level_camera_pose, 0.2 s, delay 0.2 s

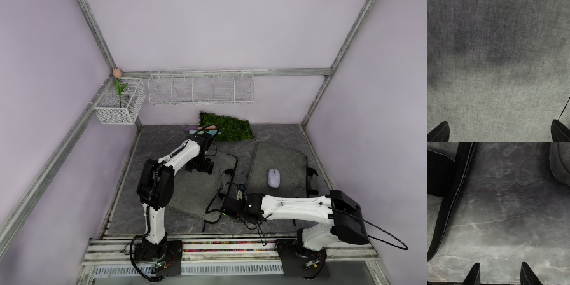R 114 805 251, -5 95 30, 100 5 1, 34. L -69 791 454, 0 100 3, 99 1 -16, 88. Camera 875, 0 77 64, 100 0 0
R528701313495595530600505501034 L483698364500600503599501484088

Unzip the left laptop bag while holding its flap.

R511699308493592538600508498034
